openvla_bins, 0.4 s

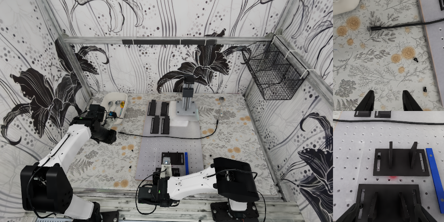R 1 295 793, 3 -16 99, 100 2 -3, 68. L -280 138 840, 11 36 93, 95 23 -21, 38. Camera 869, -2 -65 -76

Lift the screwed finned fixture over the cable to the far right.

129 137 138 128 128 128 193 128 128 128 128 128 128 107
